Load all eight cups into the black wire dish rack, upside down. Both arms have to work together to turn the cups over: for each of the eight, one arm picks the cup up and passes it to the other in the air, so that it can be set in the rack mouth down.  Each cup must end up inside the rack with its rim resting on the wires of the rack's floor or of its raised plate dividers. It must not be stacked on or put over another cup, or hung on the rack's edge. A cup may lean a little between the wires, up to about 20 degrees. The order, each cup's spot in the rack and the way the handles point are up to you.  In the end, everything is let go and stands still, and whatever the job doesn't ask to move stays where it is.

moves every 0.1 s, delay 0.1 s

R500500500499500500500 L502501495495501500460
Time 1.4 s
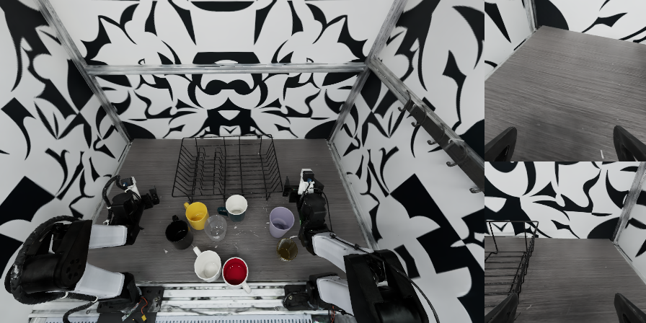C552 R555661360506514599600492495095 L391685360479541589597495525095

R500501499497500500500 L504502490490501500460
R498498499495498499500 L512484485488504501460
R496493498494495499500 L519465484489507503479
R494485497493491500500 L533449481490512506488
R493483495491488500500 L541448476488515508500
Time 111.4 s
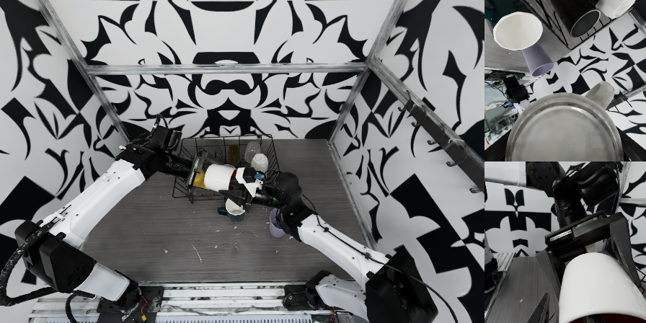C552 R482627328403498523523492597033 L480632340587550502527450582086

R498514500494499497500 L501496502503501498490
R503514497494498497500 L497497503503502498490
R508515494494497497500 L492498503503502499490
R517521489495495494500 L486501510508502502490
R525528484495494490500 L479504518512501505490
R527544481498490482500 L477507531520501511490
R524560482499486474500 L477511541526501516490
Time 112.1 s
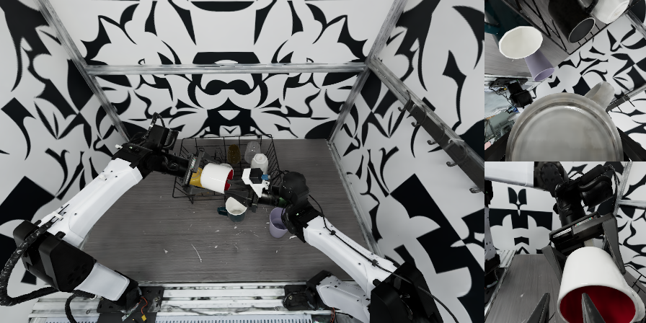C552 R488627327402501521520486597033 L475633343584553506530443577086

R520572484501481465500 L476518550533503523490
R518573485503477459500 L472522556536505529490
R518571487506473453500 L467525564539507536490
R521574487507470448500 L464524570540509541490
R526574488508467441500 L461525572539512546490
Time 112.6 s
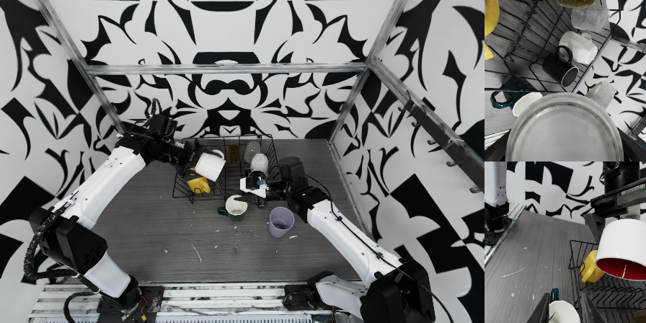C552 R492642330407537507494467594033 L466640363564571528556431546086

R530572487510465436500 L459524572536513550490
R533565483510463434500 L459523571531514551490
R535558477508464434500 L459522568527514552490
R538547476506468439500 L462520562521514549490
R538537479505472443500 L465518556516513547490
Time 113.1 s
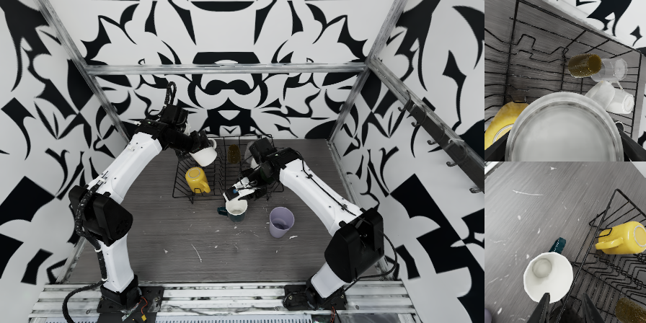C552 R494656336451587499439467572033 L455649388527583548593464511086

R535529482503477451500 L472515550514509539490
R533523483501481456500 L478514545513507532490
R529519483498487466500 L482517528508504522490
R524515483496491474500 L488518518505502515490
R522514482493494481500 L492510512504500509490
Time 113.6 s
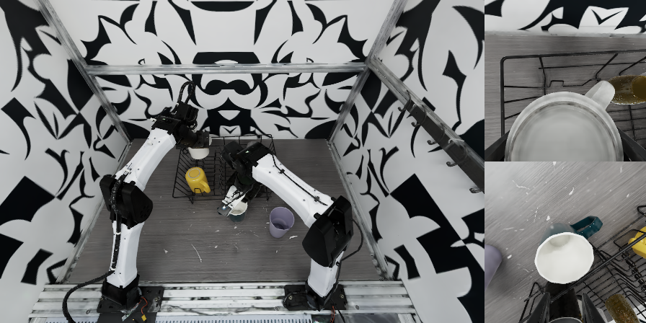C552 R496660337488599507416486552033 L449657401506584554600495496086

R520512481491497485500 L494506511504499506490
R519513481490498487500 L495501511505498504490
R517513480490499488500 L496501510505498504490
R516513480490498489500 L496501510505498503490
R515513480489499490500 L496500509504498503490
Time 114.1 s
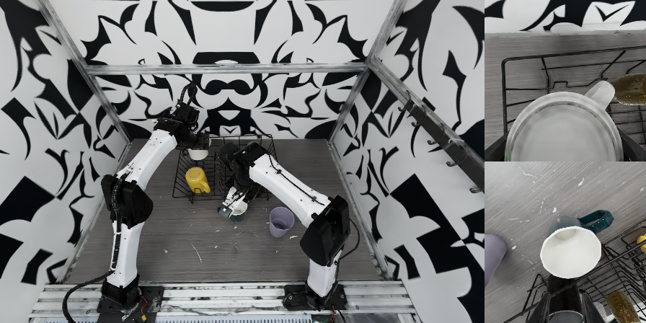C552 R498660337493599508414490551033 L449659401504584554600498496086

R515511482490499491500 L496498508504498502490
R513508484492499493500 L497497506503498502490
R511504487494499495500 L499499504
R508502490496500496500
R505502493497500498500
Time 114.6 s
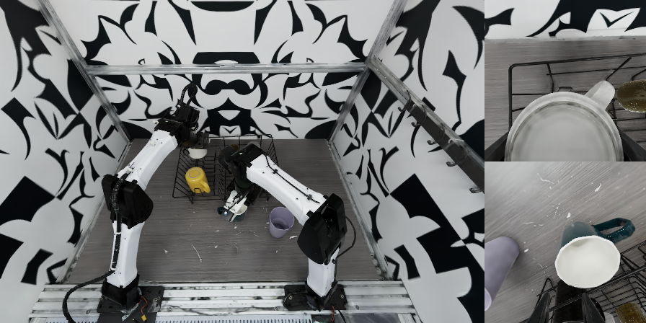C552 R500663333500600501414500550033 L447658403501582557600501498086

R503501496
hold
hold
L500497500
R499499501 L500497500
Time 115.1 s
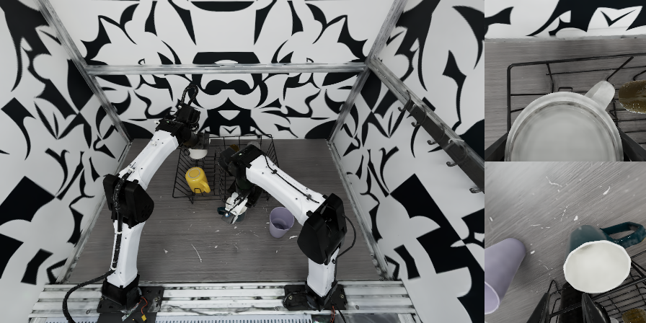C552 R501663332502600499413502550033 L448659404501582557600501497086

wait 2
R499499501 L500501498
R499499501 L499502498
R499498501 L500501498
R499498501 L500501498
R498498501 L500501498
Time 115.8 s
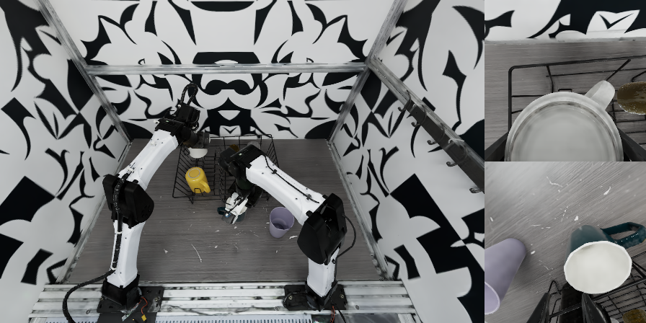C552 R501664332502600498413502550033 L448658404501582557600501497086

R498498501
R499498501
R499498501
R499505500 L501509499
R499512498 L502518499501499500490
R499517498 L503527499
